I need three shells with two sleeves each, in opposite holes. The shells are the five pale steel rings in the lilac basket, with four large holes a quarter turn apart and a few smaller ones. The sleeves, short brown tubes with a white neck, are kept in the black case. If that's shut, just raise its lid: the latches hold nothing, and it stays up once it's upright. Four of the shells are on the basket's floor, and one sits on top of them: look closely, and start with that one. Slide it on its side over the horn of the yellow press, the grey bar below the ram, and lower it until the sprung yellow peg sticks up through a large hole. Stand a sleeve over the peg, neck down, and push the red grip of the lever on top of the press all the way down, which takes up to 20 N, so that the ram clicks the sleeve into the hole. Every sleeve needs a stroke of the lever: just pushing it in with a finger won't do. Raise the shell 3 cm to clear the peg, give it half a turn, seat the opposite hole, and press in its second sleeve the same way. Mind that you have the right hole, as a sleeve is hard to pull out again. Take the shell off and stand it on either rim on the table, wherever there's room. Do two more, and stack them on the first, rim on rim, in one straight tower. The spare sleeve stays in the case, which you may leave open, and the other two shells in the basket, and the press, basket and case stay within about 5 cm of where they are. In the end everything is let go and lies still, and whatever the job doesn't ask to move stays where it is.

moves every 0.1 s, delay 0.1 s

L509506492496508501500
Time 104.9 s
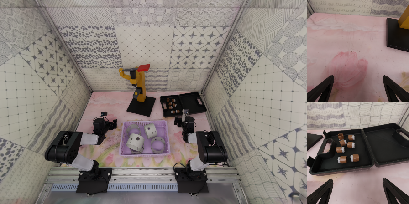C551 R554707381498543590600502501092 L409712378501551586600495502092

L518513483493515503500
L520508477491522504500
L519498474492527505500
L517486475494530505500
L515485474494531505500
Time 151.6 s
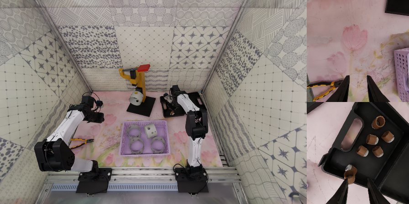C551 R538703399497595530576483563036 L403689364505595532599500485033

R495498488490496511500
R499491489489498517500
R501492492491499515500
R501501492492499510500
R497510491492498505500
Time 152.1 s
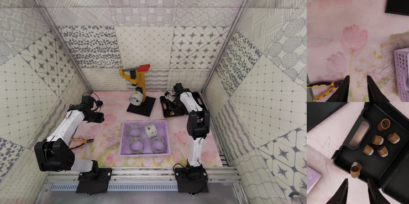C551 R537698397484596524576496565036 L403689364505595532599500485033

R495510492493498504500
R496510495494498503500
R496510497495498502500
R497510498496499501500
R499509498497499501500
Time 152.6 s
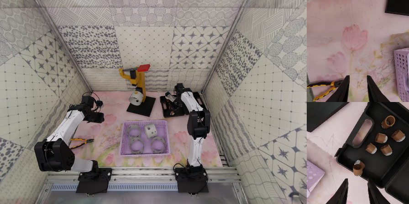C551 R537699395480596520575502566036 L403689364505595532599500485033

R500506498
R500502499
hold
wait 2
R502504503501500499505
R502506506503499498505
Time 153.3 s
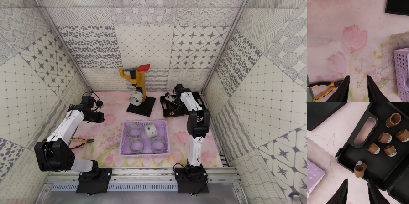C551 R536700395479596518574504567037 L403689364505595532599500485033

R502513506502498498500
R503521506502498497500
R504525506501498497500
R503526506501499497500
R503518506502500498500
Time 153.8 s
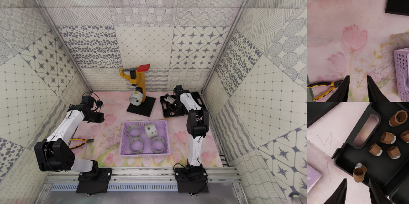C551 R536705395479596517573503568040 L403689364505595532599500485033

R503514504502500498500
R504511503
R503511502501500498500
R503512501
R503512501
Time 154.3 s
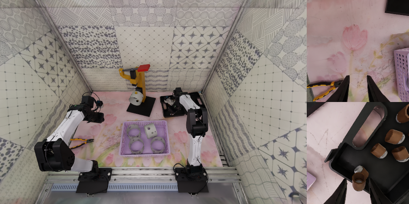C551 R536710395480596517572503569040 L403689364505595532599500485033

R503513500500501498500
R503513500
R503509501
R503507501
R503505502
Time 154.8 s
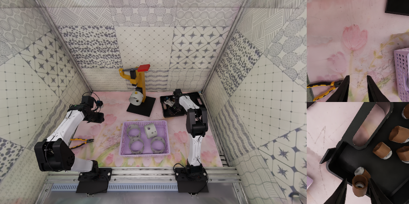C551 R536713394480597516572504569040 L403689364505595532599500485033

R503504503
R504504502
R503504502
R503504501
R502502501
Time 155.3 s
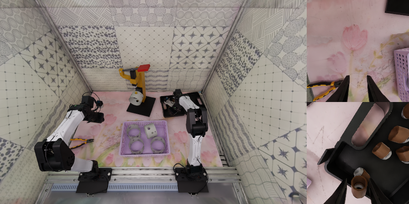C551 R537714395480597517572503569040 L403689364505595532599500485033

R502501500
hold
hold
hold
hold
R499500500499500500460
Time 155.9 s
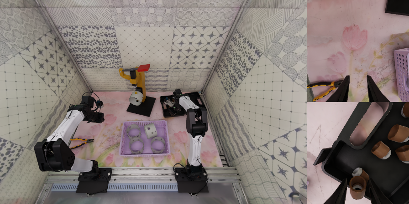C551 R537715395482597517573502569040 L403689364505595532599500485033

R500500500499500500460
R500499500499500500475
R500499500499500500474
R499498500499500500474
hold
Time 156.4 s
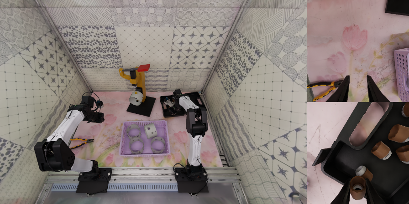C551 R537715395482597517573502569027 L403689364505595532599500485033

R500498499
R500498499
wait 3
R500491501503500500490
R500483501505500501490
R491463507512502505490
R482443513519504509490
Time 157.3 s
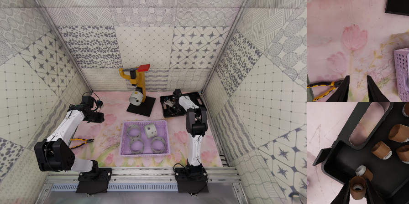C551 R537715395482597516573502568027 L403689364505595532599500485033

R465429517525504514490
R449424521529503518490
R455445516522501515490
R451454513521501516490
R449456511521502518490
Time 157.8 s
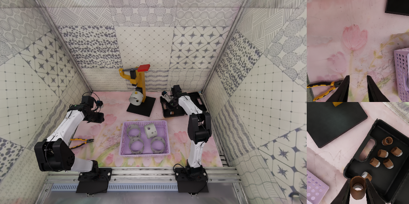C551 R526696398471588538576496565027 L403689364505595532599500485033

R440448510525502520490
R451448511523500517490
R449439515526500519490
R448439515527501520490
R441438512528502522490
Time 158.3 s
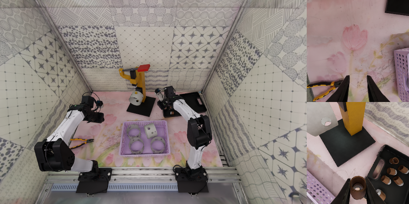C551 R508686399459575552577497564027 L403689364505595532599500485033

R439439509528501521490
R446439509528502521490
R457440511527503520490
R461441510527504520490
R459441508527503520490
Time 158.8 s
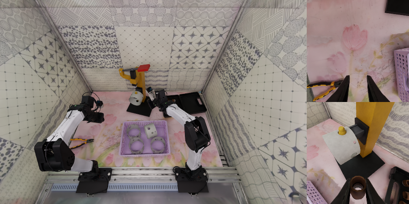C551 R485676401446552566577498564027 L403689364505595532599500485033

R460445506526503520490
R459450505525502520490
R458457505524503520490
R462466504522503519490
R461473502521502519490
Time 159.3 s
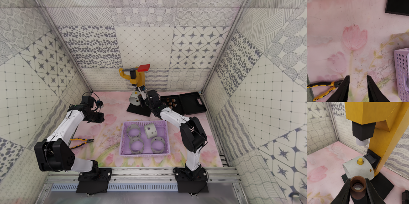C551 R469666401439528574577498564027 L403689364505595532599500485033

R463473502521501519490
R468472502520501518490
R475474507516500515490
R482471511513500512490
R487467514512501511490
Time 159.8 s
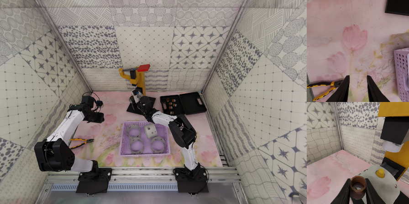C551 R455669402436512576576498565027 L403689364505595532599500485033

R490469512510501509490
R492475510509500508490
R493481508507500507490
R494484507507500506490
R495483507506500506490
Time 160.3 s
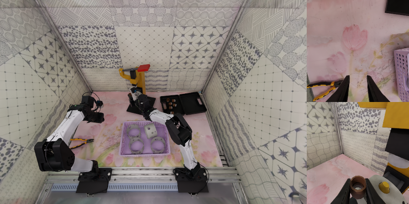C551 R452667406435508576576499565027 L403689364505595532599500485033

R495482508507500506490
R495481506507500506490
R497482504506500505490
R498482502506500505490
R499481501506500505490
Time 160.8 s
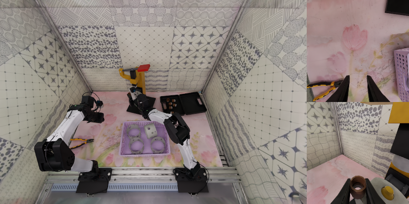C551 R450668408435507576576499565027 L403689364505595532599500485033

R499482501506500505490
R500483501506500505490
R500483501505500505490
R500484501505500504490
R499488501504500503490
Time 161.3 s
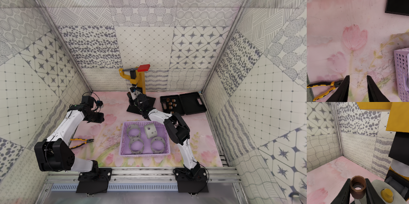C551 R450665408435503576576499565027 L403689364505595532599500485033

R500493500502500502490
hold
hold
R500503500
R500503500
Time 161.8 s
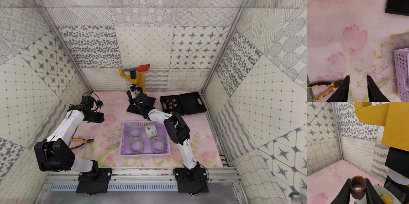C551 R450663408435500576576499565027 L403689364505595532599500485033

R500503500
R500503500
R500503500
R500503500
R500503500
R500503499
R500503500
R500503500
R500503500
R500503500
R500502500
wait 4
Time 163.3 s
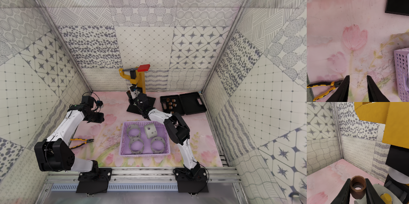C551 R450663408435501576576499565027 L403689364505595532599500485033

hold
R503500504501501500490
R505500508
R510499516501503501490
R514497521502504501490
R518493524503505502490
R519492518502505502490
R517492511502504501490
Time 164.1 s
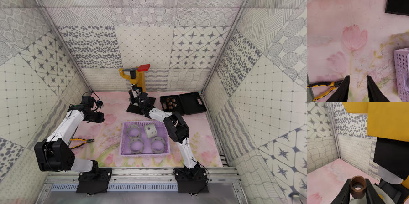C551 R453666413438501578578499562027 L403689364505595532599500485033

R513492506502503501490
R513493504
R514493504501503501490
R515494503
R515492503501503501490
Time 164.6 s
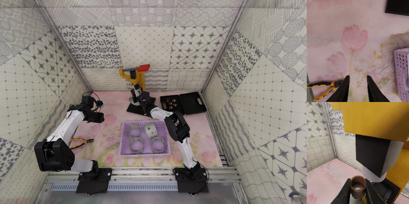C551 R456666416440502580580499560027 L403689364505595532599500485033

R514491502
R514489502502503501490
R514488502502503501490
R514487502502503501490
R514486502502503501490
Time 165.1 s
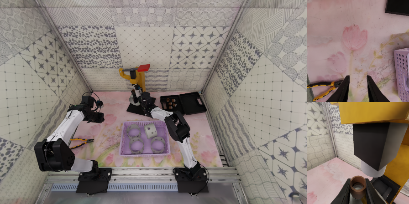C551 R457668416439503579579499561027 L403689364505595532599500485033

R514486502502503501490
R514486503502504501490
R513485503502504501490
R512485504503504501490
R510489504502503501490
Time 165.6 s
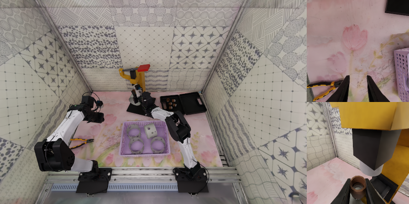C551 R458666416439503580580499561027 L403689364505595532599500485033

R503496501
R492499495
R489499493
R489499493501497500490
R490498493
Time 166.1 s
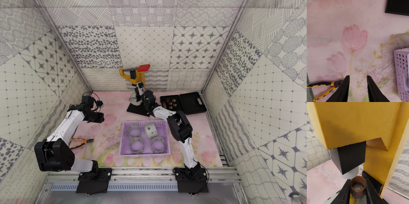C551 R463665419444502583583499556027 L403689364505595532599500485033

R493499496
R497498498
hold
hold
hold
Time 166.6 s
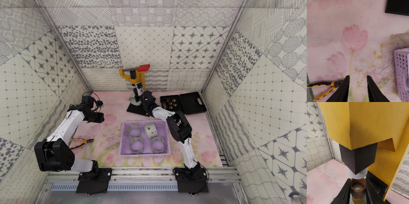C551 R461665417442502582582499558027 L403689364505595532599500485033

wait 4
R500502501
R500503501
R500506501499500499490
R500510501
R499513501497500499490
R499515501497500498490
R499515501497500498490
R499515501497500499490
R499515501497500498490
R499515501497500498490
R499514501497500499490
R499515501497500499490
R499514501497500499490
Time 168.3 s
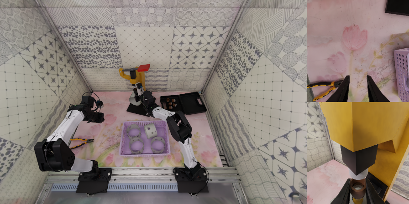C551 R461664417442501581581499558027 L403689364505595532599500485033

R499513502
R499511502
R499511502
R499510502
R500507501
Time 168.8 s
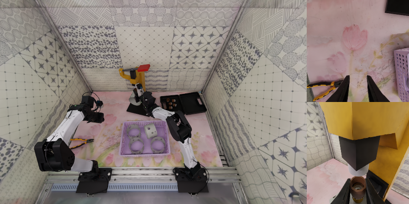C551 R461666417442502581581499558027 L403689364505595532599500485033

R500503501
hold
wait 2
R500499500500500500523
R500499500500500499523
R500499500500500500520
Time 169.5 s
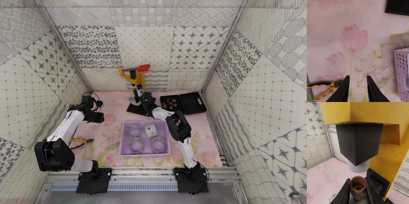C551 R461668417442503581581499558048 L403689364505595532599500485033

hold
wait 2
R504498494500500499500
R508497487499500499500
R515495475497502497500
R521488464496504496500
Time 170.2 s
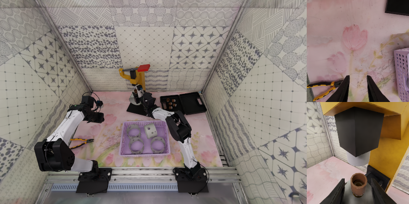C551 R462670416442506581581499558048 L403689364505595532599500485033

R518484467497505497500
R505474465499500499500
R495468464501496500500
R491467460501493500500
R493471468501495501500
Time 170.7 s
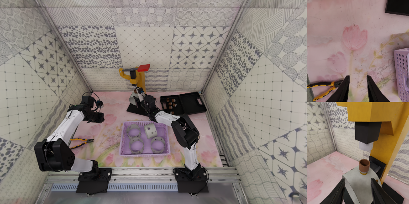C551 R464667403442512580581499559048 L403689364505595532599500485033

R493458465502489503460
R491449461502482505460
R502436463503476507472
R512425468504473509494
R521420475505472510500
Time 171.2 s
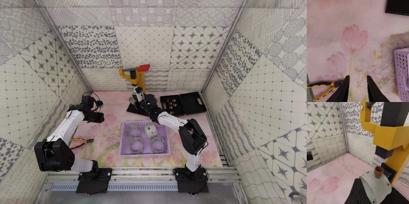C551 R461654391428509568569502573000 L403689364505595532599500485033

R527417482505472511500
R524417485504472512500
R521418484503472512500
R517419488502475511500
R513424494501478510500
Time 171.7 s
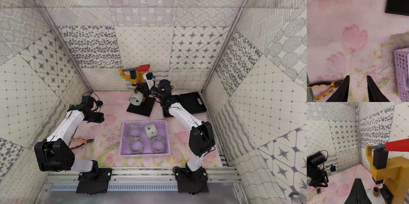C551 R472623390411493545545505589000 L403689364505595532599500485033

R509440509500483506500
R508457521499488504500
R508480532498493501500
R510495538497496499500
R507504529496498498500
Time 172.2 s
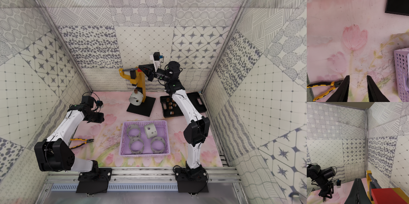C551 R477599397406481528529500596000 L403689364505595532599500485033

R507515526499500496500
R507523523503501493500
R505536519502502491500
R504550517499502488500
R501557514495502488500
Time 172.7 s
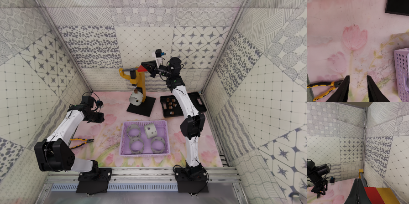C551 R480601405405483527528494596000 L403689364505595532599500485033

R499566513491502487500
R498573514488503486500
R498575514487503486500
R498580515487503486500
R497584515488503486500
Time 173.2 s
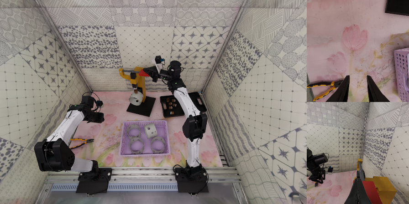C551 R482612406404492528528489595000 L403689364505595532599500485033

R497573514488503488500
R497559513489503491500
R498558511488503491500
R498561510488503491500
R499564510487503490500
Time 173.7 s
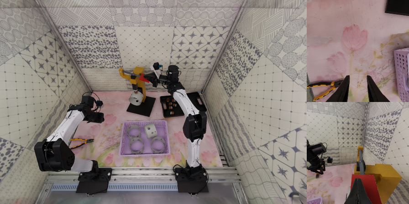C551 R481626407404500528528491596000 L403689364505595532599500485033

R499561509487503491500
R499557508487503491500
R499555507487503492500
R499555507486503492500
R499556507486503492500
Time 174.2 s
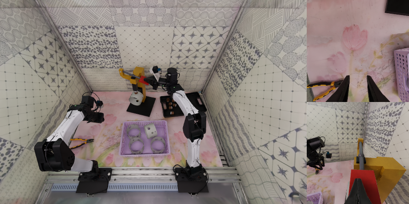C551 R481632407404505528528491596000 L403689364505595532599500485033

R499554506486503493500
R499557507486503493500
R499559507485503493500
R499561507484503493500
R499561507483503493500
